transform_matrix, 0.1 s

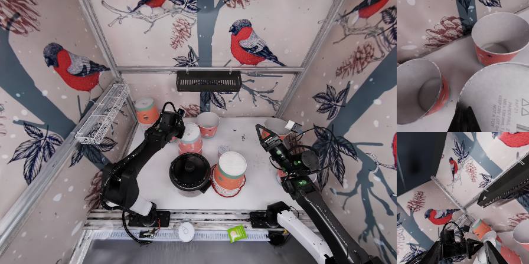R 244 -181 422, 77 55 34, 59 -41 -69, 49. L 424 167 224, 75 -23 -62, -39 -91 -13, 4. Camera -152 55 849, 66 1 -75, 1 -100 0
right matrix: 0.240 0.594 0.768 0.244 -0.732 -0.409 0.545 -0.181 0.638 -0.693 0.337 0.422; gripper: 0.049
left matrix: 0.535 -0.386 0.751 0.424 -0.337 -0.913 -0.229 0.167 0.774 -0.131 -0.619 0.224; gripper: 0.004

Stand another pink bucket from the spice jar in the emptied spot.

right matrix: 0.200 0.598 0.776 0.269 -0.748 -0.418 0.515 -0.158 0.632 -0.684 0.364 0.405; gripper: 0.050
left matrix: 0.535 -0.386 0.752 0.410 -0.337 -0.913 -0.230 0.170 0.775 -0.130 -0.618 0.265; gripper: 0.001
